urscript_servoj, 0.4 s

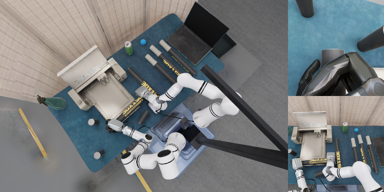R joints 99 -107 30 -73 41 69 -65, 368 71 69, -31 48 -82, 94 5 -33, 48, tips -27 93 121, -37 132 139, -36 83 85, -46 84 66, -63 80 59. L joints -24 -103 -9 -90 45 102 93, 351 394 85, 15 53 -83, 98 4 21, 69, tips 8 83 128, 21 142 144, 23 80 81, 36 84 68, 53 80 60. Camera 188 199 1258, 15 -13 -98, -65 -76 0
servoj([1.7242, -1.8702, 0.5237, -1.2798, 0.7227, 1.1991, -1.1274]) # right
rq_move(131) # right
set_thumb([-0.027, 0.093, 0.121]) # right
set_index([-0.037, 0.132, 0.139]) # right
set_middle([-0.036, 0.083, 0.085]) # right
set_ring([-0.046, 0.084, 0.066]) # right
set_little([-0.063, 0.080, 0.059]) # right
servoj([-0.4245, -1.8046, -0.1532, -1.5795, 0.7782, 1.7797, 1.6283]) # left
rq_move(69) # left
set_thumb([0.008, 0.083, 0.128]) # left
set_index([0.021, 0.142, 0.144]) # left
set_middle([0.023, 0.080, 0.081]) # left
set_ring([0.036, 0.084, 0.068]) # left
set_little([0.053, 0.080, 0.060]) # left

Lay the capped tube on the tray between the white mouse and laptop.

servoj([1.7178, -1.8666, 0.5176, -1.2953, 0.7052, 1.2074, -1.1100]) # right
rq_move(193) # right
set_thumb([-0.026, 0.093, 0.121]) # right
set_index([-0.037, 0.133, 0.139]) # right
servoj([-0.4002, -1.7815, -0.0724, -1.5452, 0.7688, 1.8698, 1.7993]) # left
rq_move(26) # left
set_thumb([0.009, 0.080, 0.131]) # left
set_index([0.020, 0.147, 0.144]) # left
